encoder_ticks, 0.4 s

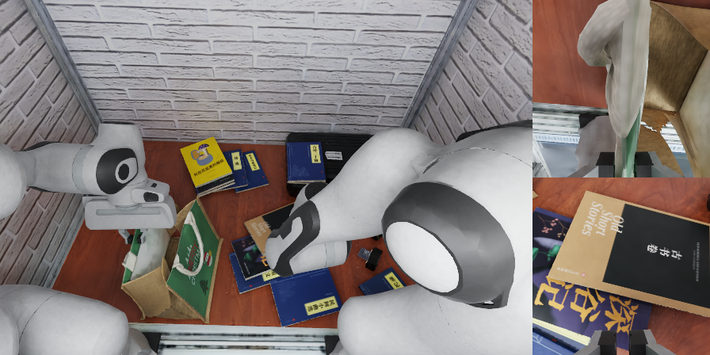R joints -5 -3 40 -172 22 178 15, 296 -145 105, 14 7 -99, 67 -74 4, 8. L joints -11 -27 4 -163 -2 105 33, 226 266 222, -50 0 -86, 7 -100 -4, 13. Camera -115 -40 891, 63 -1 -78, 1 -100 3
1986,2014,2506,95,2299,4073,2224,8,1923,1738,2096,196,2027,3247,2428,13

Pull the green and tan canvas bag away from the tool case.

1986,2014,2506,95,2299,4072,2224,10,1935,1696,2119,164,2023,3269,2458,0
